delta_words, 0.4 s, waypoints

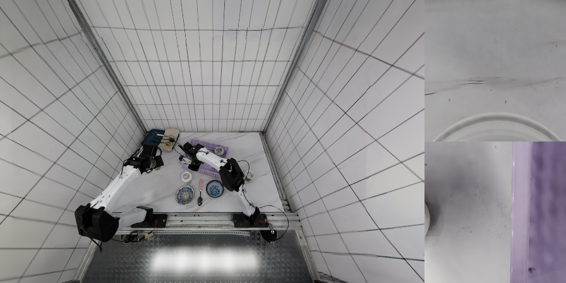R -129 816 441, -17 98 9, 31 -3 95, 32. L -380 720 422, -24 83 51, 91 1 41, 72. Camera 901, 0 77 64, 100 0 0

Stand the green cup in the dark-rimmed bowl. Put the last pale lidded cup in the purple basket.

R right 116 up 63 near 27 tipaway 3 cw 17 tipleft 2 open 58 L right 78 up 16 away 69 cw 8 close 5
